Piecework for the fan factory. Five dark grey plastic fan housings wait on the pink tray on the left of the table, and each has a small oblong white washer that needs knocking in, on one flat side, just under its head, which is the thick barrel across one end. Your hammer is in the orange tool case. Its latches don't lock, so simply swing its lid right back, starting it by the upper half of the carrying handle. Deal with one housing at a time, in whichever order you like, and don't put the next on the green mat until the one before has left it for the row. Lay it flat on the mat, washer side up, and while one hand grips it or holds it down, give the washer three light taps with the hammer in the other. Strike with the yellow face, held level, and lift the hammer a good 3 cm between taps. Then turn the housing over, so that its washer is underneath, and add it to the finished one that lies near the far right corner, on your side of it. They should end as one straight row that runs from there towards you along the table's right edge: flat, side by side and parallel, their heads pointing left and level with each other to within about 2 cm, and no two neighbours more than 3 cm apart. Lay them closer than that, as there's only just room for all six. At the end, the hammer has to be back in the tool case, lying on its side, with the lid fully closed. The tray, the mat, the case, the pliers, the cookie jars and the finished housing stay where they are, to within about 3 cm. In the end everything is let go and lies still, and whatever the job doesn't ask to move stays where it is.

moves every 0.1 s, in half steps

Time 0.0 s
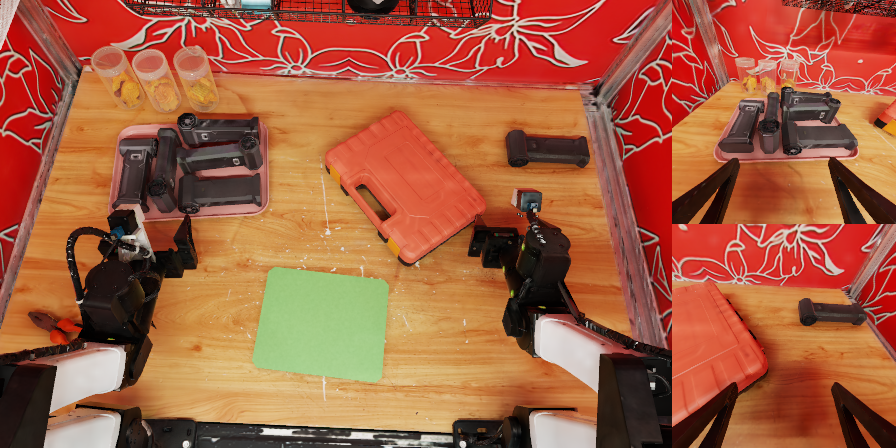C566 R577693341508547588600493495095 L428684338503523597600494498095

R492500496496498498486 L508502498498506506486
R484502495490496497486 L518504495495514512486
R454490493483488491474 L538498492491530527478
R432472494479482487480 L557492489492544539485
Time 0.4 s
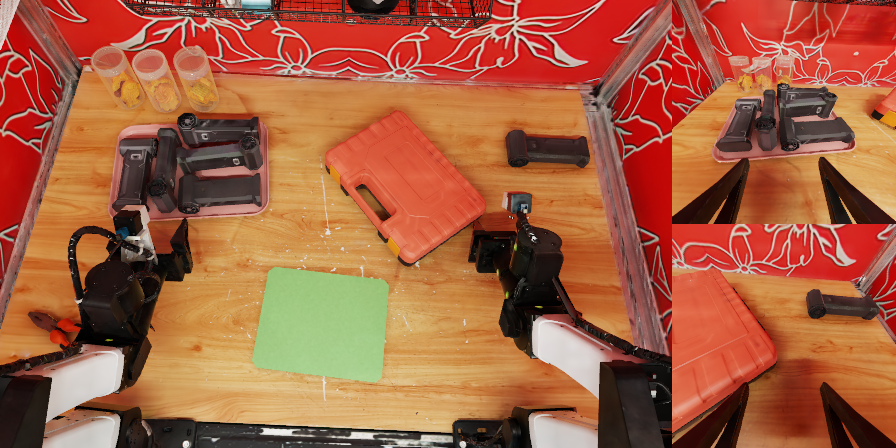C566 R574696339505552585600492498073 L430684337506525597600498494075

R400450500475474481469 L578486490491558551478
R386450494469470478479 L590486489489568561485
R371466487460466472475 L593492487488572565478
R369484479456464468485 L593498481486574569485
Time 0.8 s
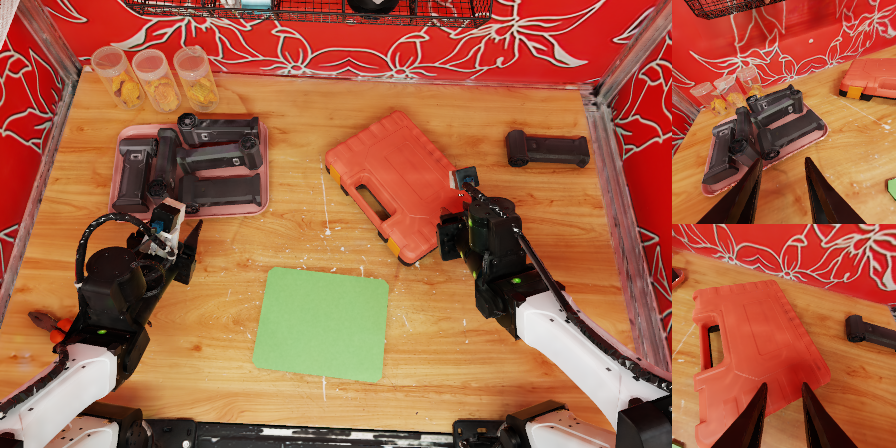C566 R549684341491561579596485523032 L444679336529532590589525462042

R369504477454462467492 L591510477484574569477
R366520475452462465500 L589512475484574569485
R381528477456466466500 L587514473486574569478
R391526482462468470500 L585518471486576569485
